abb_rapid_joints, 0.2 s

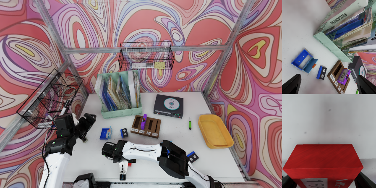R joints 74 132 105 -60 13 -105, 162 127 25, 24 1 -97, 1 100 1, 86. L joints 12 50 52 -41 14 -46, 280 319 243, 79 -9 -61, 45 -59 67, 89. Camera -89 3 843, 70 3 -71, 1 -100 -3
T_ROB_R: MoveAbsJ [74.0,131.6,104.6,-59.7,12.9,-105.4], vmax, fine, tool0;
T_ROB_R: g_MoveTo 85.9;
T_ROB_L: MoveAbsJ [11.6,50.1,52.1,-41.2,14.4,-46.1], vmax, fine, tool0;
T_ROB_L: g_MoveTo 88.7;

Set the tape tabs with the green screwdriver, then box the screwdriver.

T_ROB_R: MoveAbsJ [74.2,130.4,107.3,-63.6,13.0,-104.9], vmax, fine, tool0;
T_ROB_R: g_MoveTo 86.4;
T_ROB_L: g_MoveTo 89.4;
